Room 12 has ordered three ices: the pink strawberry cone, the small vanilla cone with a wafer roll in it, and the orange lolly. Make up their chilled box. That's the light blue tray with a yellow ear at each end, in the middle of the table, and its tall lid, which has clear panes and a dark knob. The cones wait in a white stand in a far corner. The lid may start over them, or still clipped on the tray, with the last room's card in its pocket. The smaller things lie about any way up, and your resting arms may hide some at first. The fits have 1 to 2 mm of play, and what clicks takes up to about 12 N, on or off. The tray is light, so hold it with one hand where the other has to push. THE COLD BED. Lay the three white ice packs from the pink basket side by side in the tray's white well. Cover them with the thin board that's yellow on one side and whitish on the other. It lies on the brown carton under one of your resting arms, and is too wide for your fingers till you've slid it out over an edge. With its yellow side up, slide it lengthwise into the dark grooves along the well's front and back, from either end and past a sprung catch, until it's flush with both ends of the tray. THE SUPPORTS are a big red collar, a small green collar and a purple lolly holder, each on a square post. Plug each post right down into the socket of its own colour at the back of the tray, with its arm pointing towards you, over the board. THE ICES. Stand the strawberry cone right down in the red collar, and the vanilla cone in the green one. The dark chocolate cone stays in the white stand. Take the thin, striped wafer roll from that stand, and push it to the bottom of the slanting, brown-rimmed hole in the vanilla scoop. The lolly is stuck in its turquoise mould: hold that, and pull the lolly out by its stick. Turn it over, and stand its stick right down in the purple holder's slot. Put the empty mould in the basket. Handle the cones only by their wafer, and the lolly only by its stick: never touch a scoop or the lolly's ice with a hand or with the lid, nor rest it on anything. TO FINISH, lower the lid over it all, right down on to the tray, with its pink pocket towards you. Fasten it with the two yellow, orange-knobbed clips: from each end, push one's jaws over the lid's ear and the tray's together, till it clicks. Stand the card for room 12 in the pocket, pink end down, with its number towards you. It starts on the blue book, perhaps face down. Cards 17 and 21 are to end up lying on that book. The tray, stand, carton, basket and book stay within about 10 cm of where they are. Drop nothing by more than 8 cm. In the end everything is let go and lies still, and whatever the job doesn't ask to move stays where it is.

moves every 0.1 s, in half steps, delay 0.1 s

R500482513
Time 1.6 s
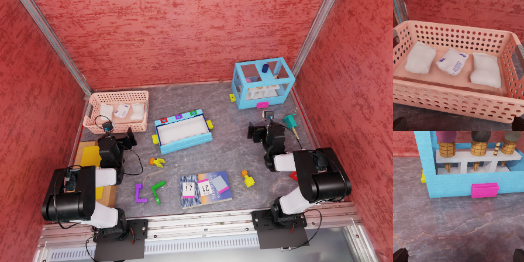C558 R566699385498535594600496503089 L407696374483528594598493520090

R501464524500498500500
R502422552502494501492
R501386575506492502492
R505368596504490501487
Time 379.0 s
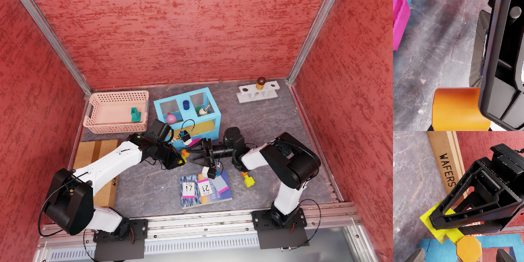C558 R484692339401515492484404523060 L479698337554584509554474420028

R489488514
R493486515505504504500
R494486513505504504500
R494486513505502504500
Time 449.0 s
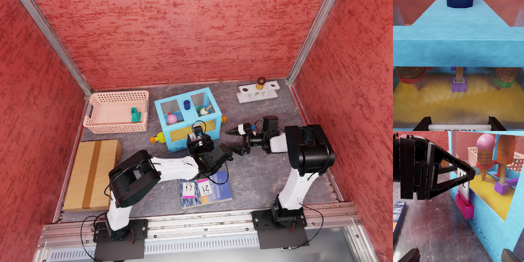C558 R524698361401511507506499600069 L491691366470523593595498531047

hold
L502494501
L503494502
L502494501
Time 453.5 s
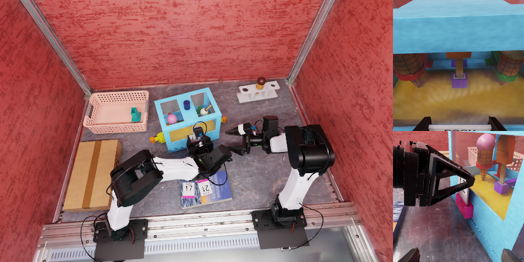C558 R524698361401511507506499600069 L491694366471524592595502530047

L506450502510498490500
L506448502512498489500
L506448502512498489500
L505448504512498489500
L505448504512498489500
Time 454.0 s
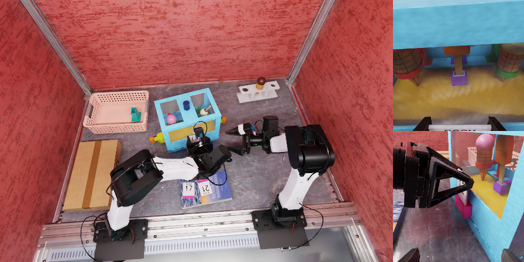C558 R524698361401511507506499600069 L490695366471526592596505529047

L506450505513496487500
L506454505513496487500
L506464505512496489500
L507478503509498489500
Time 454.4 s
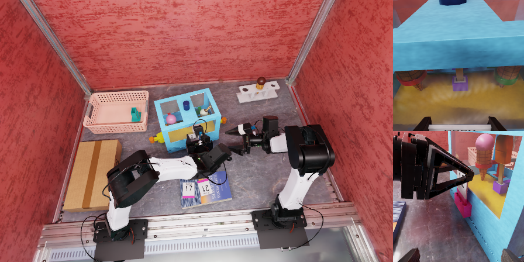C558 R524698361401511507506499600069 L490690366470524592595504530047

L509490502507498491500
L509494502505500491500
L509496502503500493500
L509500502502502494500
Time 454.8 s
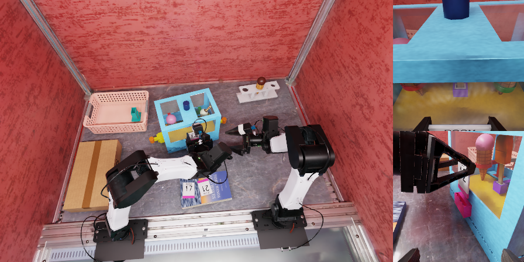C558 R524698361401511507506499600069 L490688367470522593595501531047

L506502499
L503504500
L501506498
L500508500
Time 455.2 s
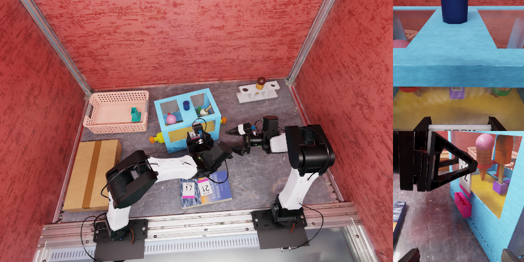C558 R524698361401511507506499600069 L491688367471522593595499530047

L498508499
L498508499
L500508497
L498508499
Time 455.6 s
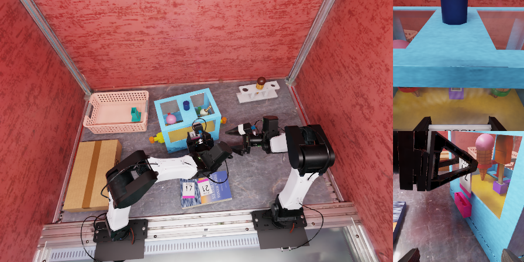C558 R524698361401511507506499600069 L491688367471522593595498530047

L497506495494502501500
L495502491493504499500
L495506491494506498500
L495510493496504499500
L498508496
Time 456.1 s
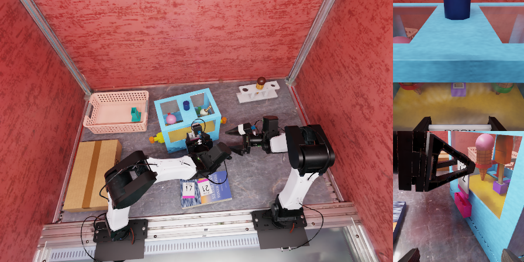C558 R524698361401511507506499600069 L490689366471523593596499530047

L503510500
L504514501
L503514500
L504514501
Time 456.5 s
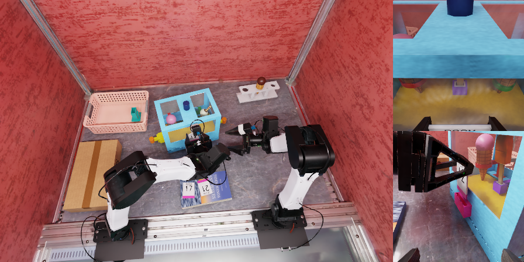C558 R524698361401511507506499600069 L490689366472523593596498529047

L503514500
L503514500
L503514500
L503512500
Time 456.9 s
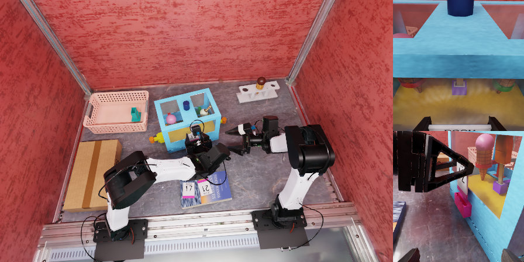C558 R524698361401511507506499600069 L490689366472523593596497529047

L503512500
L503512500
L500510500
L500508500
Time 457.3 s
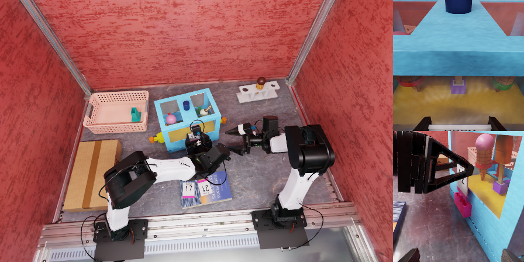C558 R524698361401511507506499600069 L490690366473524593596498529047

L500504500
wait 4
L501502496503500502500
L502502491505500504500
L501502493505500504500
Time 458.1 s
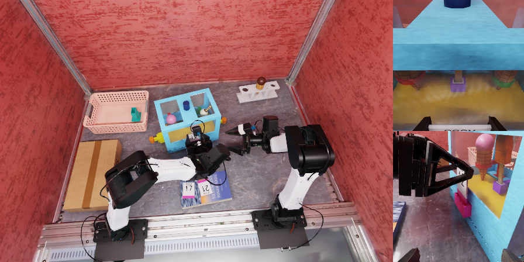C558 R524698361401511507506499600069 L490691366473524593596498528047

L501496496505500504500
L498496499505498504500
L497500500506498502500
L496506502505496504500
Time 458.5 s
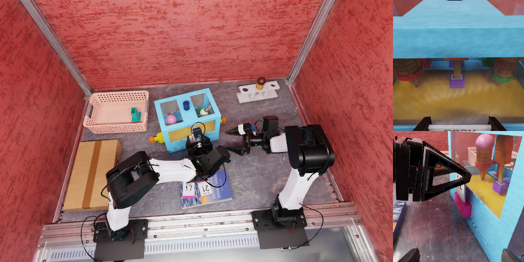C558 R524698361401511507506499600069 L491692365474524594596499527047

L493508502
L495514503
L496518505
L498518503
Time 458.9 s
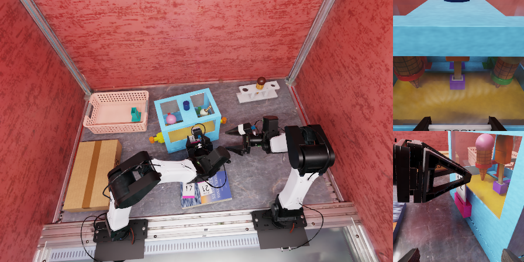C558 R524698361401511507506499600069 L491692365472521594596498529047

L499516502
L497516500496502505500
L497516500496502505500
L497516500495502506500
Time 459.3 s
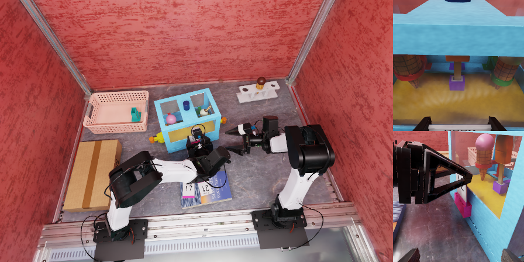C558 R524698361401511507506499600069 L491693365472520594596496529047

L497516500495502506500
L497516500495502506500
L497516500493502505500
L497516500493502505500
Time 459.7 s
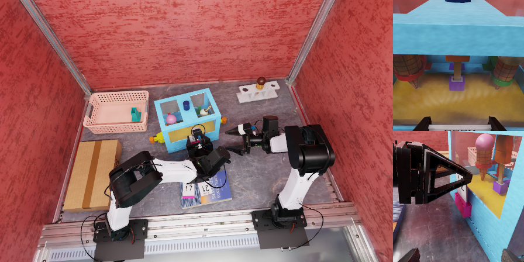C558 R524698361401511507506499600069 L491693365472520594596496529047

L497516500493502505500
L497514500496502505500
L497512500496502505500
L497512500496502505500
L497512500495502503500
L497512500495500503500
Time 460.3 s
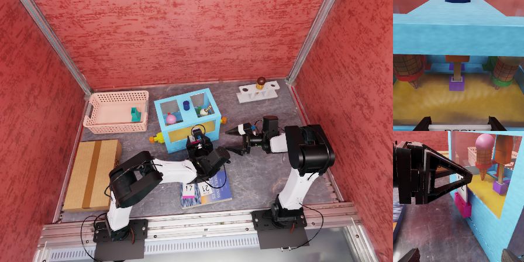C558 R524698361401511507506499600069 L491693365472520594596496529047

L497512500495500503500
L497512500495502503500
L497512500495502503500
L497512500495502503500
L497512500495502503500
L497512500495502503500
L497502500495502503500
L497494500495502503500
L497486500495502503500
L497476500495502503500
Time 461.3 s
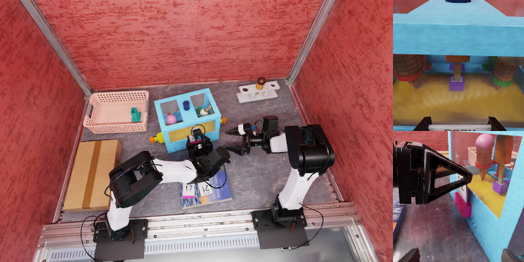C558 R524698361401511507506499600069 L491693365472520594596496529047

L497470500
L496464499
L495464496
L495464496
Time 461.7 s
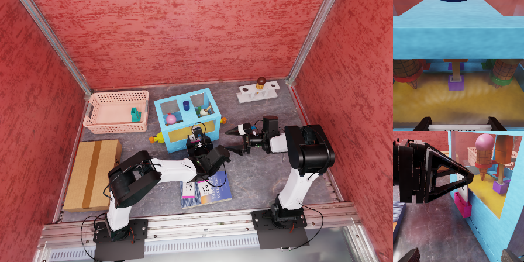C558 R524698361401511507506499600069 L491692366474523594596499528047

L498466496
L498466496
L498466496
L498466496
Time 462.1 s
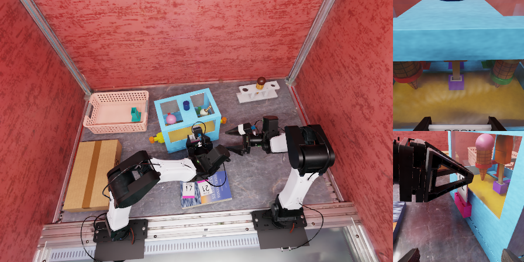C558 R524698361401511507506499600069 L491692366473524594596500527047

L498468496504498498500
L501468498507498495500
L506468499509498492500
L507472501509498492500
